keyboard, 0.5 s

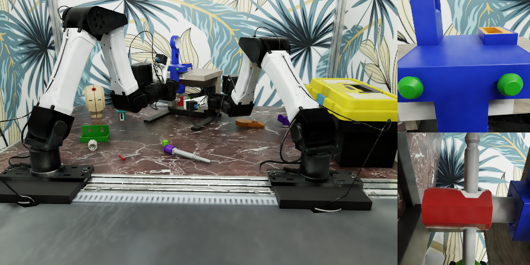R -27 268 1189, -81 1 59, -1 -100 0, 17. L -87 206 1119, 46 -4 89, 89 3 -46, 26. Camera 354, 0 32 95, 100 0 0

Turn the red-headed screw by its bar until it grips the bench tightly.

R> d4 f1 s9 e3 x2 L> x26
